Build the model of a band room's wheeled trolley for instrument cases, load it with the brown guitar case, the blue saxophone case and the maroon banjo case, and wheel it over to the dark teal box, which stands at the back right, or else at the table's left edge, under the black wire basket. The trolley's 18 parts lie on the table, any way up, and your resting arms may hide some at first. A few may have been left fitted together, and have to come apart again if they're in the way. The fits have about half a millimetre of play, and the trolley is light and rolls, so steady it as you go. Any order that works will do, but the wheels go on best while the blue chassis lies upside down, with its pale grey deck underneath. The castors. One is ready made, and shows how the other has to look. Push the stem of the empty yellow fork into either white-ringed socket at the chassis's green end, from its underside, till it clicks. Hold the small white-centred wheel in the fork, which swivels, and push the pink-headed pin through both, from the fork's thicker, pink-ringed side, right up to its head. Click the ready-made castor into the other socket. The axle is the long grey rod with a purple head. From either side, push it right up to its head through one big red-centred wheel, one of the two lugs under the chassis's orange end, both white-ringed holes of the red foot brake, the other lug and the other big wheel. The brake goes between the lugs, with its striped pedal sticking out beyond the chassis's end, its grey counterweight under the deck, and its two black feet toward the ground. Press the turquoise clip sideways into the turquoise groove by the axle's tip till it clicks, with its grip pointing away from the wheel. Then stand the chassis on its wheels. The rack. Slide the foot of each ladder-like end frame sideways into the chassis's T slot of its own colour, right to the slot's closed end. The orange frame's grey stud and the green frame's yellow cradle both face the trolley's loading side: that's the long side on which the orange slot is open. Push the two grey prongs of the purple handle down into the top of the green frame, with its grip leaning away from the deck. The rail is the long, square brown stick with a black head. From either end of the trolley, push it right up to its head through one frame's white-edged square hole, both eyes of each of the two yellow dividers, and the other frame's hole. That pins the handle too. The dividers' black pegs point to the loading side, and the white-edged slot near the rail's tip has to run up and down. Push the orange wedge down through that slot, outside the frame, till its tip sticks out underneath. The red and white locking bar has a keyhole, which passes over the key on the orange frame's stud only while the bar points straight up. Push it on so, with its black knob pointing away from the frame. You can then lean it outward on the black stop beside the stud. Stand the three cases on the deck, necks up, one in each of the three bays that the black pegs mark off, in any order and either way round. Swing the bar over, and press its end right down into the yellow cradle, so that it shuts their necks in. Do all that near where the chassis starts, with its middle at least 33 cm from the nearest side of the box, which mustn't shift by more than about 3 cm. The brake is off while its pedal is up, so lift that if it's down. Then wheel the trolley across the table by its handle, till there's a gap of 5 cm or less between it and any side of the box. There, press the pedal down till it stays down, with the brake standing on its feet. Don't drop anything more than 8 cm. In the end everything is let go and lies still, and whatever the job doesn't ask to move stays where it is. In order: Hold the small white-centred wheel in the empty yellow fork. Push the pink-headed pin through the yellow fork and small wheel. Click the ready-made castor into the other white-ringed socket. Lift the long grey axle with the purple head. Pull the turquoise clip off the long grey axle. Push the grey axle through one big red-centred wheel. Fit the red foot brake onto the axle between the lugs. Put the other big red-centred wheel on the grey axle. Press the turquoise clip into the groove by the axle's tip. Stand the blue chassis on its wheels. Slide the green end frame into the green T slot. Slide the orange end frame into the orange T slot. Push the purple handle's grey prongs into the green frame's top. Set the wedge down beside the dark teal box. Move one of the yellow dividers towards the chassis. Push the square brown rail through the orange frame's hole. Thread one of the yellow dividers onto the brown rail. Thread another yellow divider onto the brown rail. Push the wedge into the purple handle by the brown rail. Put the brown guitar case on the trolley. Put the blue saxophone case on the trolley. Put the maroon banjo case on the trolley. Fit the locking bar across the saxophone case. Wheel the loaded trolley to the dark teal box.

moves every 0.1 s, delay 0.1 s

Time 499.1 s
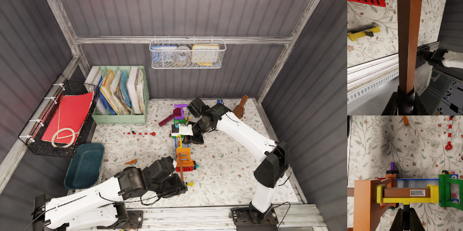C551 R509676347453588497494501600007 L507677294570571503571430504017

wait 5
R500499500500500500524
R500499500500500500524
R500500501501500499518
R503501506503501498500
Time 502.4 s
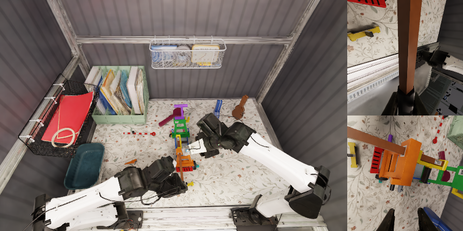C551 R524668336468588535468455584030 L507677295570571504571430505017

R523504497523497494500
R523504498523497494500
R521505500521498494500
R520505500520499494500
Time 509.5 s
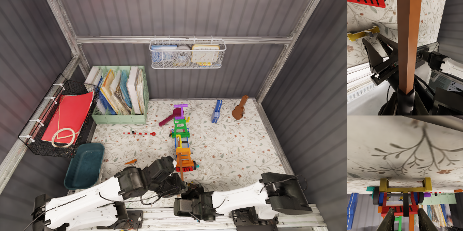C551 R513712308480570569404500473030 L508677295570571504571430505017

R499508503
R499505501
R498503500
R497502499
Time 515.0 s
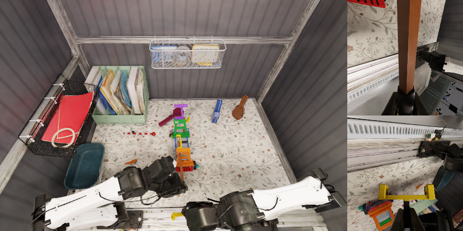C551 R506674274447583520415449488007 L508677295570571504571430505017

R483461494488502517494
R484458495488502517494
R484457497488502517494
R486455498487502517494
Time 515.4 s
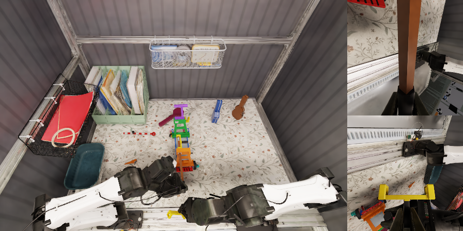C551 R502663274437576514423437496007 L508677295570571504571430505017

R488454498487502518494
R492452500486502517494
R495452501485502515494
R501451505482503513494
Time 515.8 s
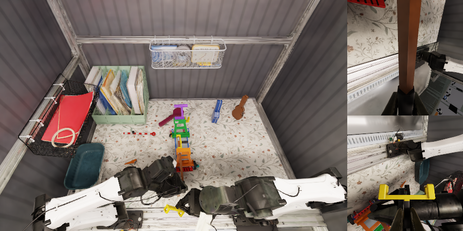C551 R501651276427568509433426506007 L508677295570571504571430505017

R507454507480504510494
R515453511478505508494
R520451513477506508494
R520454518478507508494
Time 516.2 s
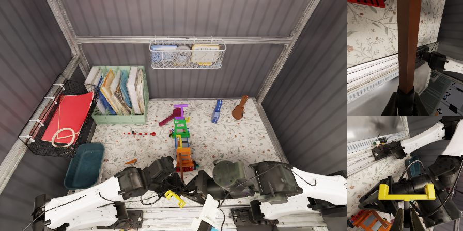C551 R503635282420559505443421524007 L508677295570571504571430505017

R518460520480508507494
R508477525483509504494
R499491529486509502494
R489511532488508498494
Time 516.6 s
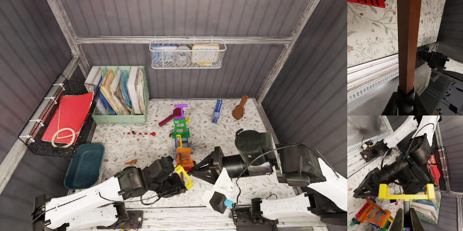C551 R510621293415552507455421543007 L508677295570571504571430505017

R484521533489507496494
R486518522492504497494
R487519522492504498494
R488520526493505498494
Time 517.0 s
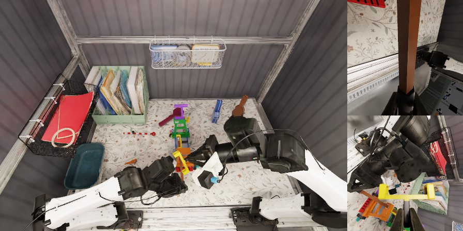C551 R508626304419557512457428554007 L508677295570571504571430505017

R488518524494504499494
R487520527493505499494
R488520529493505499494
R490517528493505500494
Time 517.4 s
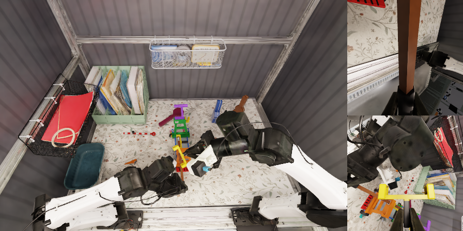C551 R508631314423561515459433562007 L508677295570571504571430505017

R491520531493505500494
R492522531493505500494
R493521531493505500494
R495523532493506500494
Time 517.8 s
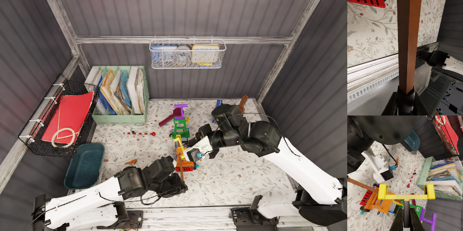C551 R508636323426564518462437568007 L508677295570571504571430505017

R497524533492506501494
R499524533492506501494
R501525535492506501494
R502526534491506501494
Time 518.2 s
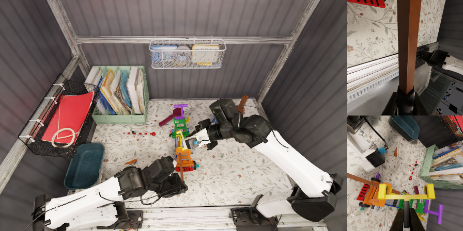C551 R511643334429567521468442575007 L508677295570571504571430505017

R504528534491507501494
R507530532490507500494
R509531530489508500494
R506525521491506501494
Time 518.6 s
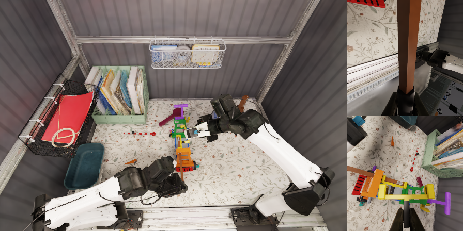C551 R516651347434571524476450583007 L508677295570571504571430505017

R505524513490505500494
R504524508489505500494
R504526505487505499494
R506529502486506497494
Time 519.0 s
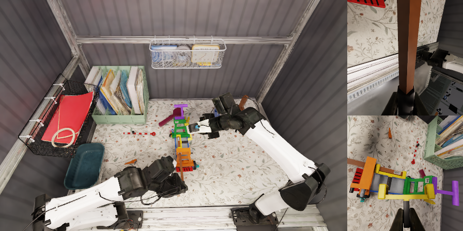C551 R520656351437574524482456588007 L508677295570571504571430505017

R507530498485505497494
R508530495484505496494
R509529496484506496494
R509530495484506496494
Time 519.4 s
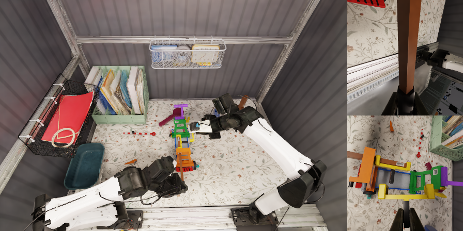C551 R524662352441578520486466593007 L508677295570571504571430505017

R510531498484508496494
R512533500484509495494
R512537508484511495494
R513540513484512495494
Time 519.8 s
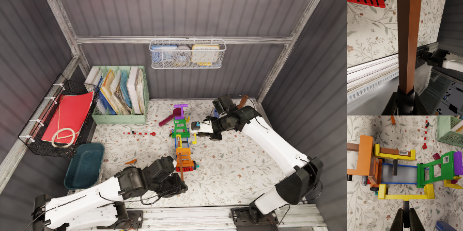C551 R527668353446582515493477597007 L508677295570571504571430505017

R509534511488509496494
R505532511489507497494
R500528510490505498494
R499528512491505499494
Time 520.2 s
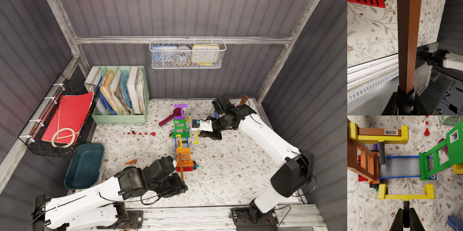C551 R530675356450586512500486599007 L508677295570571504571430505017

R498525513492505500494
R497515509495503501494
R494511508496501502494
R491510507497500503494
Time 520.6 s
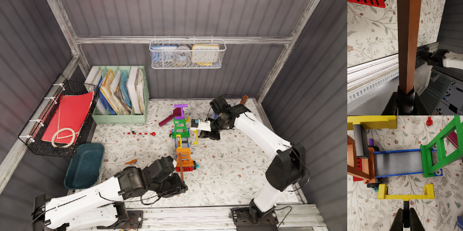C551 R531681359452587508504493600007 L508677295570571504571430505017

R490510507496499504494
R490511506496499504494
R489510506495499504494
R488510506496498504494
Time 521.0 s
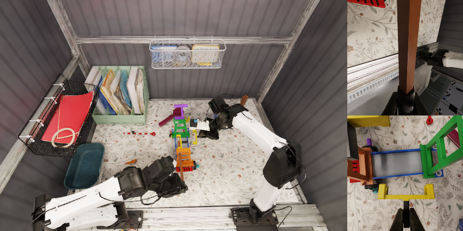C551 R530683361452587506504495600007 L508677295570571504571430505017

R489508504496498504494
R491507502497498504494
R492504501497499504494
R493503500498499504494
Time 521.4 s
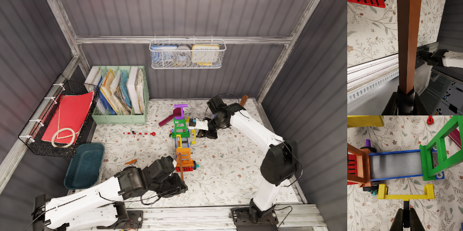C551 R529685362451587505504496600007 L508677295570571504571430505017

R493504501498499504494
R493504501498499503494
R495505500498499503494
R497504500
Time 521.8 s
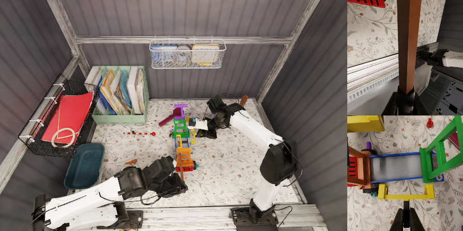C551 R528685362449586504503497600007 L508677295570571504571430505017

R498501500
hold
R500502499
R501502499
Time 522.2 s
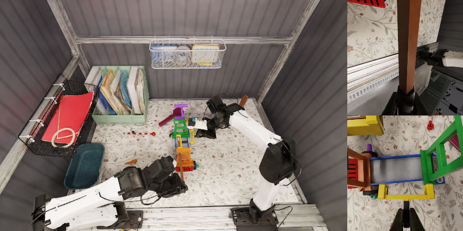C551 R527685362448585503503498600007 L508677295570571504571430505017

R501502499
R501502499
R501502499
R501502499
R501502499
R501502499
R494503497498496501494
R487503496498493502494
R481501493498489504494
R478494493500486506494
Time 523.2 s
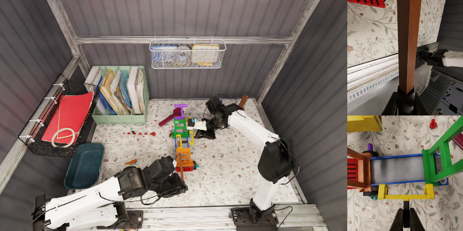C551 R526688362448585499501501600007 L508677295570571504571430505017

R475487489501484508494
R474484487502484509494
R477485487501486509494
R480486489500488509494
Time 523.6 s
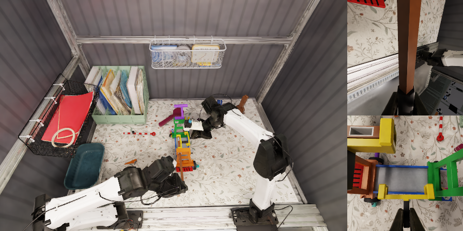C551 R519686360442581493488500599007 L508677295570571504571430505017

R485486496498493509494
R490487501497496509494
R497487506497499509494
R502486508497501508494
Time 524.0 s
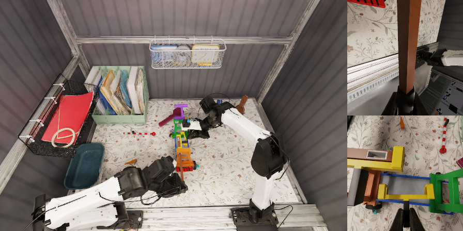C551 R516685360437576488484502599007 L508677295570571504571430505017

R508483511498503507494
R511480511499504506494
R511477510500504505494
R511474509501505505494
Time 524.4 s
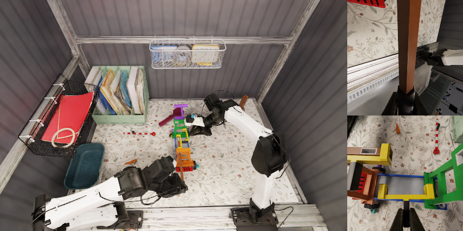C551 R520682364432573490489503599007 L508677295570571504571430505017

R504474507502504504494
R498474505502504504494
R491476501502502503494
R490479499502501503494
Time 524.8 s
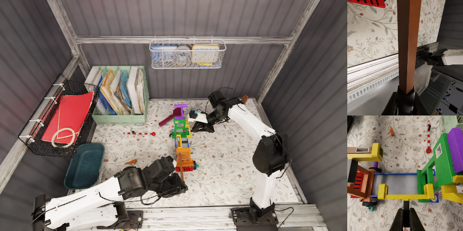C551 R522679367431572494494503600007 L508677295570571504571430505017

R488483497502500502494
R486485495
R486485496502499502494
R487485498503499502494
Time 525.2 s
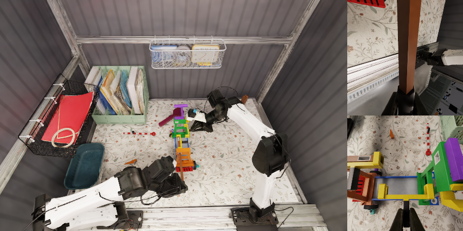C551 R519678366430572493494504600007 L508677295570571504571430505017

R491487500503499502494
R493488500503499502494
R495489500503499502494
R495490500503499502494
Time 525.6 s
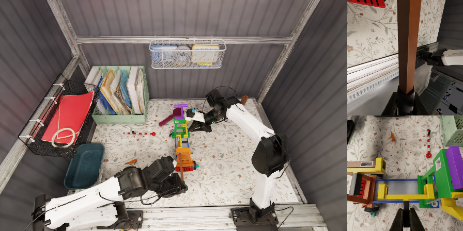C551 R518677366430571493494503600007 L508677295570571504571430505017

R495490500503499502494
R495490500
R496490500
R497491500
R498493500
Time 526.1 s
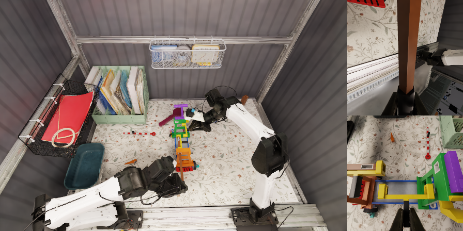C551 R517676366430571494493501600007 L508677295570571504571430505017

R499496499
R500497499
R500497499
R500498499
R500498499
R500498499
R501498499
R501498499
hold
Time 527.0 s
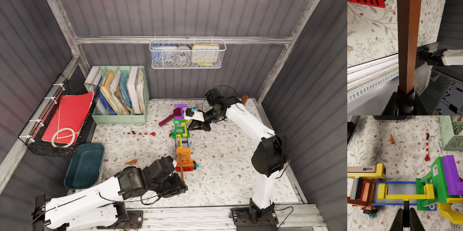C551 R516675366429570494493501600007 L508677295570571504571430505017

hold
hold
hold
hold
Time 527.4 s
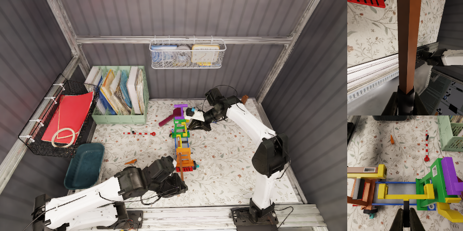C551 R517674366429570495493500600007 L508677295570571504571430505017

R499502501 L500500499
R498502503499501500494 L500500498499500501490
R496502505
R495502506
R493502506
R491504505
R492507504
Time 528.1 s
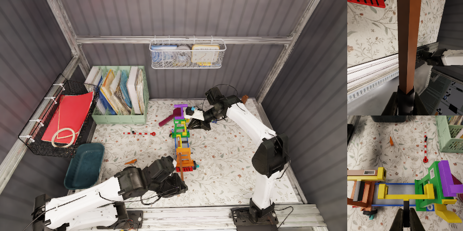C551 R516673367428570496494499600007 L508677295570571504571430505017

R494509504
R497509506
R498509506
R498509506
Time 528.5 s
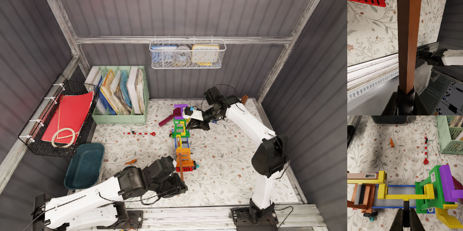C551 R514672366428569496493499600007 L507677295570571504571430506017

R498509506
R498509505
R499508503
R500504502
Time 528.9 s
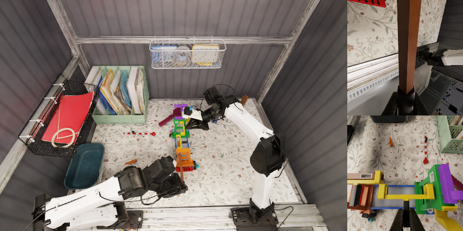C551 R514674367429570495494501600007 L508677295570572504571430506017

hold
hold
hold
hold
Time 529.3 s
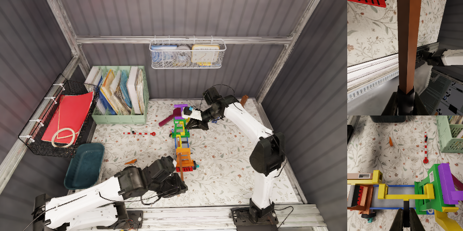C551 R514674368428570495494501600007 L508677295570572504571430506017

hold
R499501500 L500501499
R497501501501501499494 L500502498500501500490
R494501501 L500502498
R491501500
R491501500
R491501501
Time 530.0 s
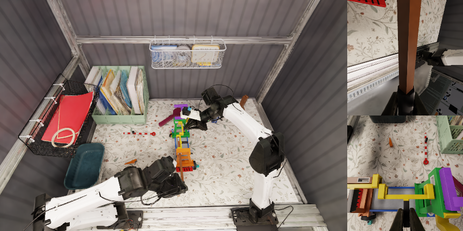C551 R511674367428570495494501600007 L508677295570572504571430506017

R494501502
R494501502501500499494
R493501501
R495501500
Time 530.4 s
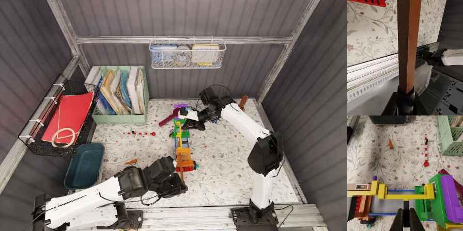C551 R509674367428570495493500600007 L508677295570572504571430505017

R497501500
hold
R500501502
R501502501
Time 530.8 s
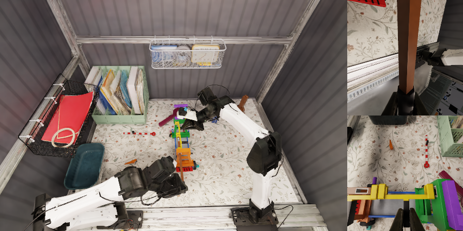C551 R508674367429570495493500600007 L508677295570571504571430505017

R501502501
hold
hold
hold
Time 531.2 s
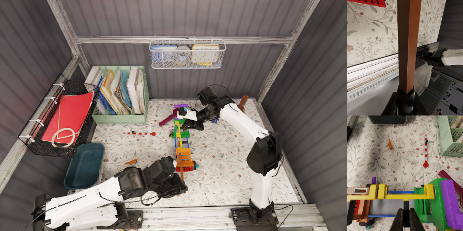C551 R508674367429570496493500600007 L508677295570571504571430505017

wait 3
L500500502
L500500504
L500500506
L501499507
L501499508
